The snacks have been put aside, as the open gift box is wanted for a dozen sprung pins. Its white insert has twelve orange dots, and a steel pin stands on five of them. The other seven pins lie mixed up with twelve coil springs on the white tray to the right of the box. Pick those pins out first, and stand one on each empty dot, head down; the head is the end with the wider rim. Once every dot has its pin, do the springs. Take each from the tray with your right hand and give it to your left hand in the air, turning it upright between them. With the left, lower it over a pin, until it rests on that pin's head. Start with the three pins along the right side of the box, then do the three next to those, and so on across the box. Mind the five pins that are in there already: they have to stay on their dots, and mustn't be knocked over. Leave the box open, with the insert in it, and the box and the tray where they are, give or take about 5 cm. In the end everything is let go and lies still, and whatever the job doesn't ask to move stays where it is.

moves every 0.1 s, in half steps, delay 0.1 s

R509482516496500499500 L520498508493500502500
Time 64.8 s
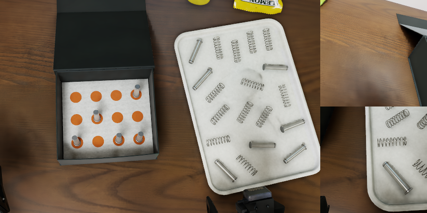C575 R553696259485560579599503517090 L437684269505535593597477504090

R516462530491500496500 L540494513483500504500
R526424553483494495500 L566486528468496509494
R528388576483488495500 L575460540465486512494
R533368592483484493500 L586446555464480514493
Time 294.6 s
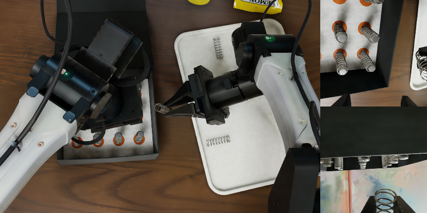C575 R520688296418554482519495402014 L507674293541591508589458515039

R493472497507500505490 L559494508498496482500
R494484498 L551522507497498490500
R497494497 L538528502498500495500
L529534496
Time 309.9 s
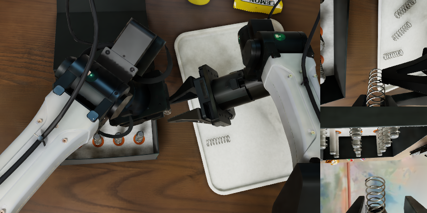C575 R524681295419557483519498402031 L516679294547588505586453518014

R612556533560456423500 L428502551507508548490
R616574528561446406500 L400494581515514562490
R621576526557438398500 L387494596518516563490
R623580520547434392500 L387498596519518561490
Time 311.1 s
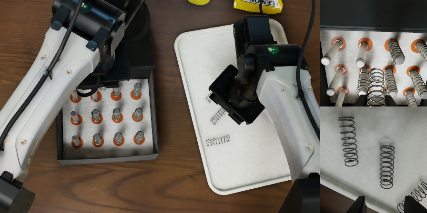C575 R554703302496600499573502432031 L491685309503600500600497509014

R509516504497498490500 L485502505
R509514504499498491500 L484500507
R507514503498498493500 L487498506
R504514500 L491498505
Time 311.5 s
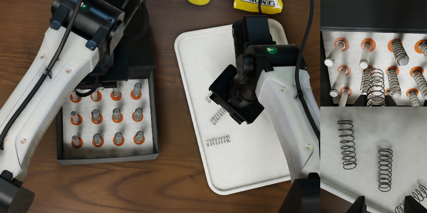C575 R555703303499600500574501433031 L489685309501600500600499509014

R503514497 L497498503
R501512498
R501508498
hold
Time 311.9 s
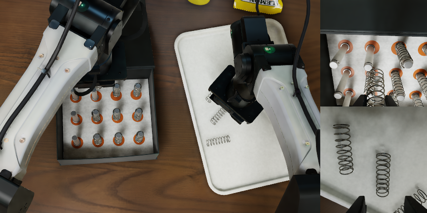C575 R555705303500600499574499433031 L489685309500600500600500508014

hold
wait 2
R502520505 L498500499
R507540509500502500500 L496500499
R507556505 L495500496
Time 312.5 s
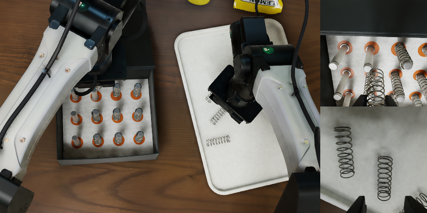C575 R555708304500600500575500433031 L489686309500600500600500508014

R509558499 L494496498
R508542497 L494492498
R506528496 L494488498
R505512498 L496484499
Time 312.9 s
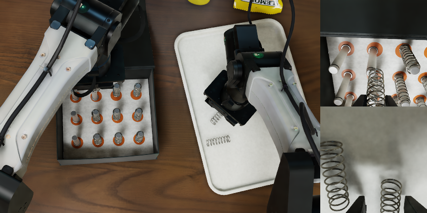C575 R555716304500600498575499433031 L488689309499600499600501508014

R506504500 L499480497
R506500502 L499480497
R506500502 L499480497
R506498502 L501480498
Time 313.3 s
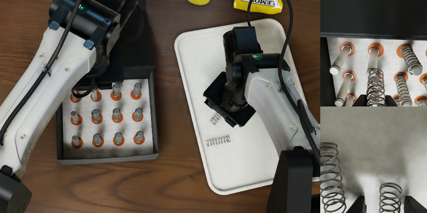C575 R555717304500600498575499433031 L488689309499600499600501508014

R506498502 L501480498
R504498501 L500480500
R504498501 L500482500
R504498501 L500490500
